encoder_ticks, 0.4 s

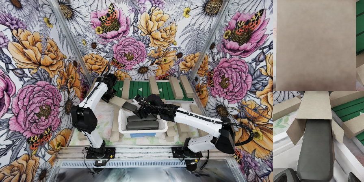R joints 55 76 61 -17 -3 -3, 221 40 236, 43 73 -53, 87 -50 1, 73. L joints -13 98 95 -76 -14 -73, 349 264 190, 23 20 -95, 86 -50 10, 67. Camera -176 30 853, 67 2 -74, 0 -100 -3
2677,2909,2736,1852,2010,2019,73,1900,3165,3131,1180,1884,1219,67

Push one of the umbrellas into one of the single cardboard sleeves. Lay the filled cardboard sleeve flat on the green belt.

2668,2791,2545,2043,1999,2030,49,1917,3180,3131,1187,1911,1227,60
